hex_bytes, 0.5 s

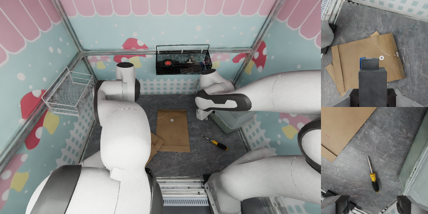R 296 649 468, 26 94 -21, 76 -6 65, 55. L -184 598 469, -12 99 -7, -30 3 95, 26. Camera 887, -1 78 63, 100 1 0

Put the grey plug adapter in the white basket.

7257CCAE77E371D6E342C9D293F6027DD86B8D3FFF
